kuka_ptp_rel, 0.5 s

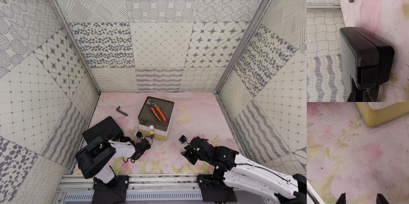R joints 57 44 35 -44 5 7, 135 -125 133, 39 44 -81, 74 -67 -1, 36. L joints -48 89 28 -26 -74 2, 245 272 76, 71 63 -30, -22 -21 -95, 11. Camera -101 57 878, 64 0 -77, -1 -100 0

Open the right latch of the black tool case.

R: GRIP(36.9)
L: PTP_REL {A1 -0.26, A2 0.36, A3 0.46, A4 -1.00, A5 0.02, A6 -0.93}
L: GRIP(10.5)
